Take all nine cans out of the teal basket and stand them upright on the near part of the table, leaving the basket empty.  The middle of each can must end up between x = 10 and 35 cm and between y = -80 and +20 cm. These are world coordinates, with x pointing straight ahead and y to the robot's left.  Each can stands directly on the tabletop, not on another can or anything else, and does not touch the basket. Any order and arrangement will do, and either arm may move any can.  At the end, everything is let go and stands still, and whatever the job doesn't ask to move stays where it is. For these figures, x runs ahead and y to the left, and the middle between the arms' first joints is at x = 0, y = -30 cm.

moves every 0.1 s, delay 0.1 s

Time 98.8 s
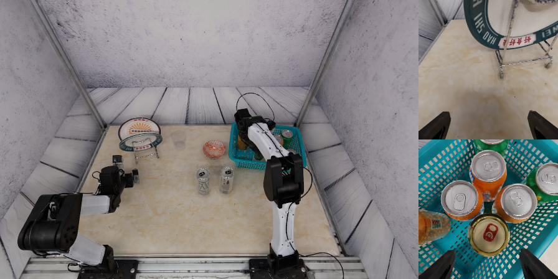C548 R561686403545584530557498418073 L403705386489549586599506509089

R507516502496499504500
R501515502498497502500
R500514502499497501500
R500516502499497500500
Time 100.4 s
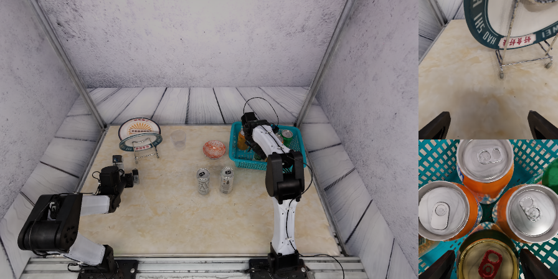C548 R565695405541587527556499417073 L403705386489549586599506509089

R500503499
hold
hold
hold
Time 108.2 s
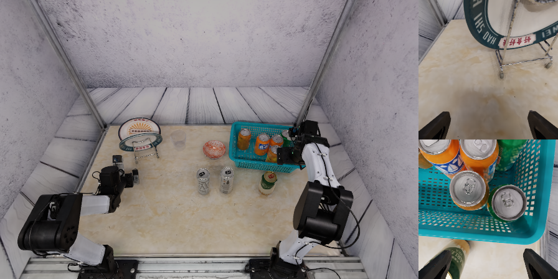C548 R586682382504591542600498494082 L403705386489549586599506509089

R509499520499470502500
R506500515499474502500
R502500510498477502500
R499498507499481503500
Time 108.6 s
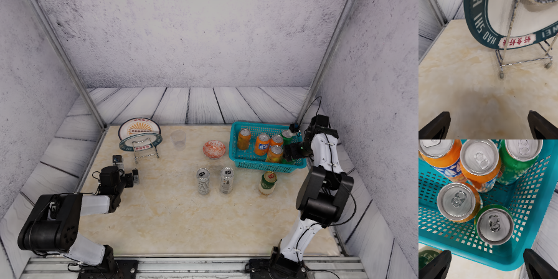C548 R594684391493591540598498522082 L403705386489549586599506509089

R498499505499485503500
R496500503499489503500
R495501503499491503500
R495501504499492503500
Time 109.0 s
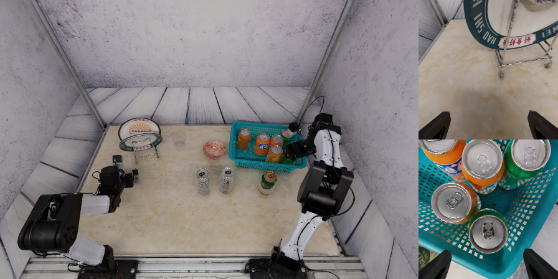C548 R596685393489592538594497533082 L403705386489549586599506509089

R497501504500493503500
R498501504500493503500
R497499502500494504500
R495497501500496504500
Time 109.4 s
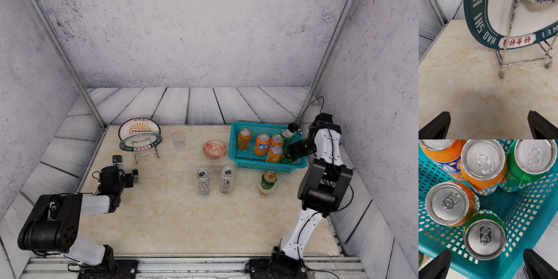C548 R597686395487592537592497538082 L403705386489549586599506509089

R493496500500497504500
R492495499500498504500
R493495499500498503500
R493495499500498503500
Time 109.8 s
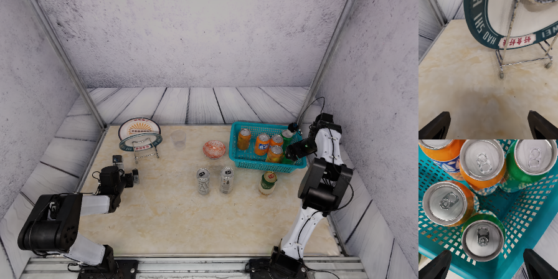C548 R597687395486592536592498540082 L403705386489549586599506509089

R494496500500498503500
R495498500
R497499500
R498501499
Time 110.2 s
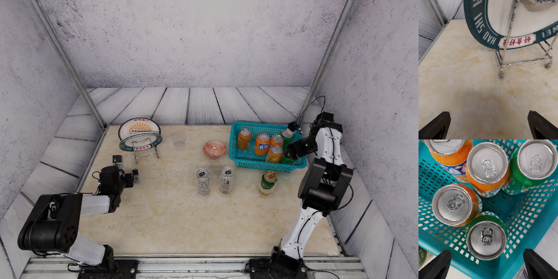C548 R596685395484592537591500541082 L403705386489549586599506509089

hold
hold
hold
R498509503500500500491
R497515505500500500491
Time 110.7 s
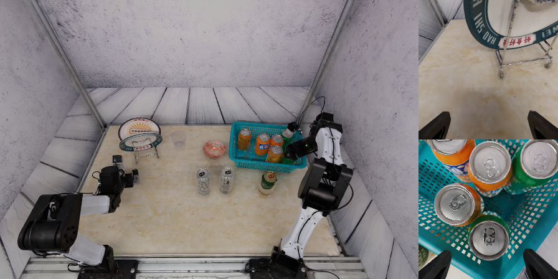C548 R596686395483592536591501542080 L403705386489549586599506509089

R497516504500500500495
R498520504
R497519504
R497518505
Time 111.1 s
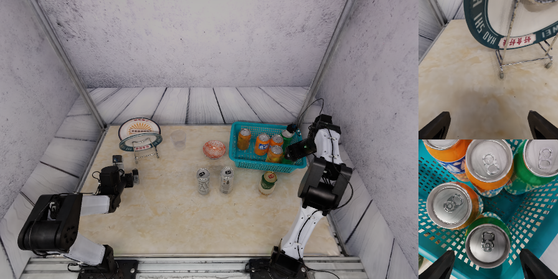C548 R596689395483592536591501542074 L403705386489549586599506509089

R497516504
R498512504
R499511503
R499512503
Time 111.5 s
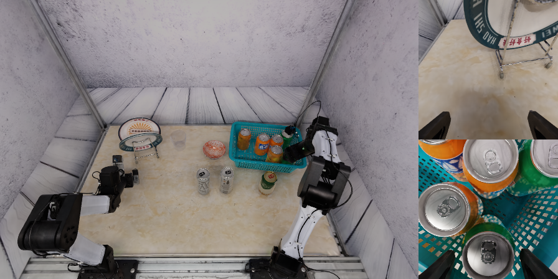C548 R595692396482592536590501543074 L403705386489549586599506509089

R498514502
R497515502
R497512502
R498509501
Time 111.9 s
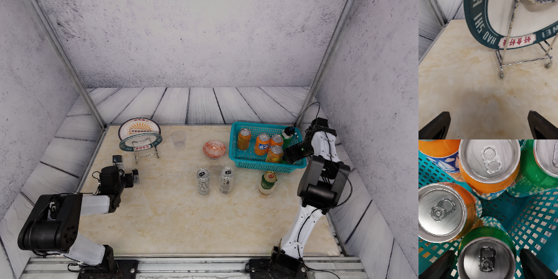C548 R595694397483592536590500543074 L403705386489549586599506509089

R499507501
R499506500
R499506499
R498506499
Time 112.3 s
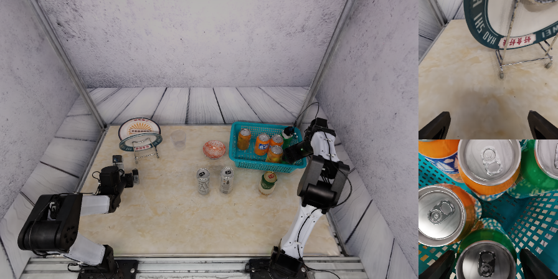C548 R595695398483591537590500543074 L403705386489549586599506509089

R499505499
R499503500
hold
hold
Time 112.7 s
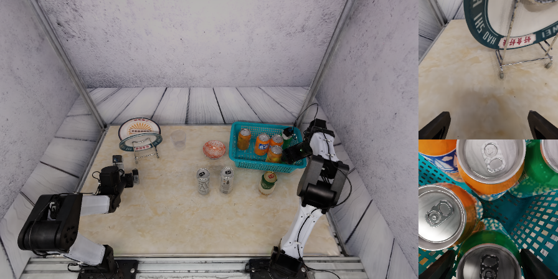C548 R594696397482592536591501542074 L403705386489549586599506509089

hold
hold
R501500499500500499460
R501500499500500499460
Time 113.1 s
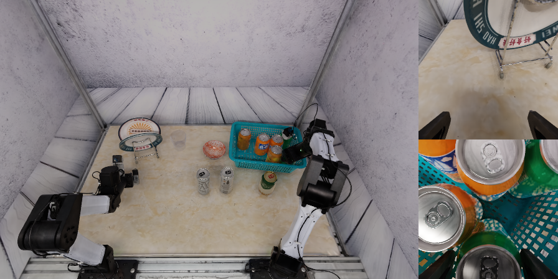C548 R594697398483591536591501542070 L403705386489549586599506509089

R500500498500500500460
R500500498500500500460
R500500498500500500460
R500488501502500499490
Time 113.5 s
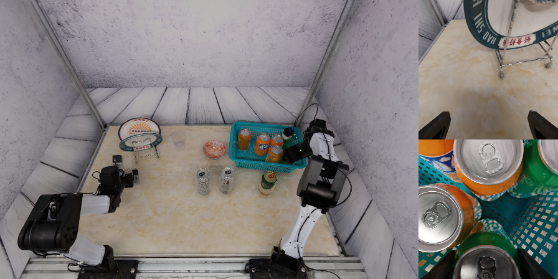C548 R595697398483591537591500541066 L403705386489549586599506509089

R500476504505500499490
R500456504506500499490
R500437504506500499490
R500418504506502499490
